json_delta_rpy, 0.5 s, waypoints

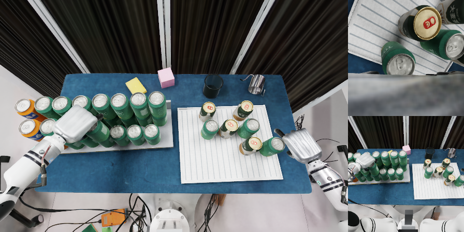R 379 -435 163, 24 15 -96, 82 51 28, 85, tips -28 78 137, -35 147 143, -42 84 99, -60 84 95, -65 80 62. L 401 273 248, 11 -10 -99, 77 -62 14, 62, tips 18 84 133, 32 136 144, 34 83 89, 46 79 72, 62 74 65. Camera 198 -12 861, 38 0 -93, 1 -100 0

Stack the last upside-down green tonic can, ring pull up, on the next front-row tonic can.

{"right": {"position": {"x": -0.4, "y": -1.1, "z": -0.7}, "rotation": {"roll": -0.1, "pitch": 0.1, "yaw": 0.0}, "grip": 0.92, "thumb": {"thumb_x": 0.0, "thumb_y": 0.3, "thumb_z": -0.2}, "index": {"index_x": -0.1, "index_y": -0.5, "index_z": 0.1}, "middle": {"middle_x": 0.0, "middle_y": 0.0, "middle_z": -0.1}, "ring": {"ring_x": 0.1, "ring_y": -0.1, "ring_z": -0.1}}, "left": {"position": {"x": 1.3, "y": 3.8, "z": 0.0}, "rotation": {"roll": 0.3, "pitch": -0.2, "yaw": 0.4}, "grip": 0.15, "thumb": {"thumb_x": 0.0, "thumb_y": -0.1, "thumb_z": 0.1}, "index": {"index_x": 0.0, "index_y": -0.2, "index_z": 0.0}}}
